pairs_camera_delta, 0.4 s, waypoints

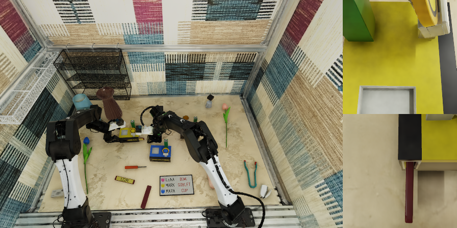R -128 151 998, -54 58 61, -6 -75 66, 15. L -288 119 1005, 68 41 61, 8 78 -62, 77. Camera 887, -1 -62 -78

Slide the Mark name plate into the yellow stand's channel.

R: position x=+5 y=-16 z=-7 rotation rx=+1.5 ry=-11.0 rz=+8.7 grip=+1 | L: rotation rx=+0.1 ry=+0.1 rz=+0.1 grip=-5
